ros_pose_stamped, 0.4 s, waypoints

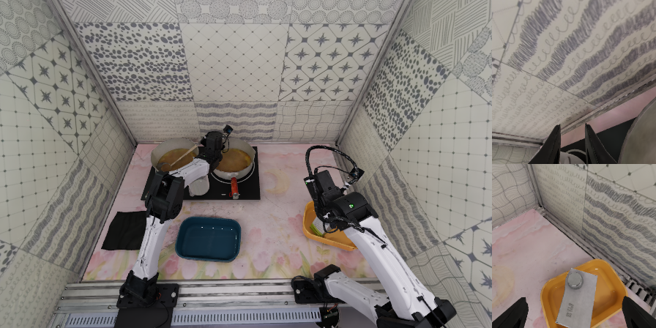R 226 -348 289, 57 -59 -57, -71 -70 1, 93. L 645 124 163, 95 21 -23, -5 -62 -78, 26. Camera -127 -21 890, 63 -2 -78, -2 -100 1
right_pose: {position: {x: 0.2259, y: -0.3478, z: 0.2886}, orientation: {x: 0.817, y: -0.339, z: 0.428, w: 0.185}}
right_gripper: {position: 0.0927}
left_pose: {position: {x: 0.6448, y: 0.1239, z: 0.1633}, orientation: {x: -0.736, y: 0.275, z: -0.519, w: 0.337}}
left_gripper: {position: 0.0255}

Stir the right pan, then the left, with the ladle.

right_pose: {position: {x: 0.2257, y: -0.3471, z: 0.2879}, orientation: {x: 0.819, y: -0.337, z: 0.428, w: 0.181}}
right_gripper: {position: 0.0930}
left_pose: {position: {x: 0.6148, y: 0.1246, z: 0.1833}, orientation: {x: -0.732, y: 0.268, z: -0.526, w: 0.339}}
left_gripper: {position: 0.0262}
